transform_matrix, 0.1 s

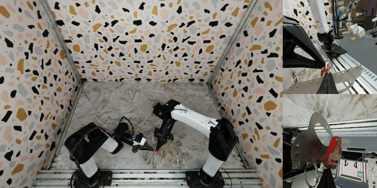R 118 -41 159, -62 35 -70, -34 -93 -16, 2. L 112 -8 144, -42 -91 -3, -90 42 -12, 1. Camera -121 57 875, 64 -1 -76, 0 -100 2
right matrix: 0.705 -0.342 -0.622 0.118 -0.138 -0.926 0.352 -0.041 -0.696 -0.162 -0.700 0.159; gripper: 0.002
left matrix: -0.118 -0.899 -0.421 0.112 0.027 0.421 -0.907 -0.008 0.993 -0.118 -0.026 0.144; gripper: 0.001

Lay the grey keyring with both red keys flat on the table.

right matrix: 0.724 -0.329 -0.606 0.122 -0.139 -0.931 0.339 -0.044 -0.676 -0.161 -0.719 0.155; gripper: 0.000
left matrix: -0.076 -0.908 -0.412 0.109 0.000 0.413 -0.911 -0.004 0.997 -0.069 -0.032 0.140; gripper: 0.000
